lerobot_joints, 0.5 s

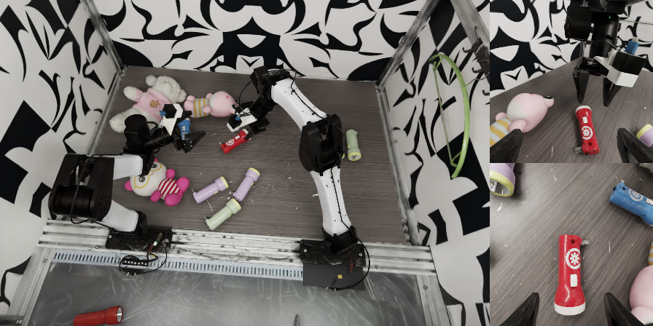R joints 30 135 125 -74 -32 -103, 382 7 101, -18 50 -85, 74 64 22, 59. L joints -3 83 25 51 51 6, 342 158 175, 59 -80 -10, -81 -59 1, 86. Camera -186 -24 918, 47 1 -88, 7 -100 2
{"right_j1.pos": 29.7, "right_j2.pos": 135.5, "right_j3.pos": 125.3, "right_j4.pos": -73.6, "right_j5.pos": -32.1, "right_j6.pos": -103.4, "right_grip.pos": 68, "left_j1.pos": -2.7, "left_j2.pos": 83.3, "left_j3.pos": 25.1, "left_j4.pos": 51.2, "left_j5.pos": 50.9, "left_j6.pos": 5.6, "left_grip.pos": 99}

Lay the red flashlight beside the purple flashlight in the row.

{"right_j1.pos": 31.0, "right_j2.pos": 136.3, "right_j3.pos": 121.0, "right_j4.pos": -68.0, "right_j5.pos": -31.8, "right_j6.pos": -101.4, "right_grip.pos": 68, "left_j1.pos": -2.7, "left_j2.pos": 83.3, "left_j3.pos": 25.1, "left_j4.pos": 51.2, "left_j5.pos": 50.9, "left_j6.pos": 5.6, "left_grip.pos": 100}
